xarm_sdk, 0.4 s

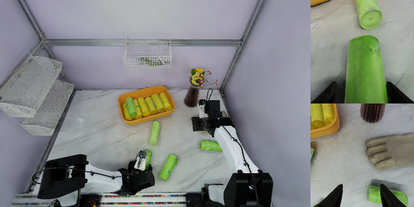R 336 -296 167, 55 4 -83, 7 -100 0, 58. L 174 3 20, 73 -20 -66, -29 -96 -2, 74. Camera -114 -58 883, 63 -1 -77, -1 -100 0
right.set_servo_cartesian([335.7, -296.2, 167.4, 179.7, -33.6, 4.4])
right.set_gripper_position(520)
left.set_servo_cartesian([174.1, 3.3, 20.3, -178.0, -49.0, -18.1])
left.set_gripper_position(665)

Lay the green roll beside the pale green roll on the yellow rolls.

right.set_servo_cartesian([335.7, -296.2, 167.3, 179.8, -33.6, 4.4])
right.set_gripper_position(524)
left.set_servo_cartesian([177.0, -2.5, 23.2, -178.9, -49.5, -16.9])
left.set_gripper_position(662)
